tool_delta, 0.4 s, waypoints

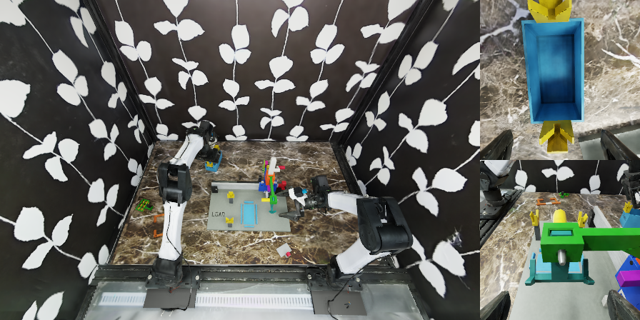R 181 763 380, -97 25 2, 1 -3 100, 87. L -150 786 643, 8 97 25, 97 -1 -26, 79. Camera 883, 1 77 63, 100 -1 0

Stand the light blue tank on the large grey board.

R499499500499500501501 L500498504501499499501
